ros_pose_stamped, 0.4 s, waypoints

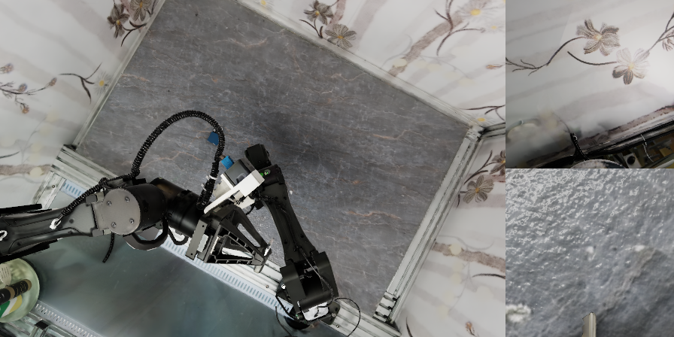R 195 20 23, -35 16 -92, 43 90 -1, 26. L 151 -30 509, 4 -98 18, -30 16 94, 31. Camera 234 31 920, 5 2 -100, 48 -87 1
right_pose: {position: {x: 0.1954, y: 0.0204, z: 0.0235}, orientation: {x: -0.219, y: -0.956, z: -0.038, w: 0.192}}
right_gripper: {position: 0.0259}
left_pose: {position: {x: 0.1512, y: -0.0295, z: 0.5094}, orientation: {x: 0.635, y: -0.083, z: 0.129, w: 0.757}}
left_gripper: {position: 0.0311}

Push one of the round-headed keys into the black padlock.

right_pose: {position: {x: 0.1946, y: 0.0177, z: 0.0175}, orientation: {x: -0.219, y: -0.955, z: -0.034, w: 0.197}}
right_gripper: {position: 0.0266}
left_pose: {position: {x: 0.1503, y: -0.0295, z: 0.5099}, orientation: {x: 0.634, y: -0.082, z: 0.129, w: 0.758}}
left_gripper: {position: 0.0189}
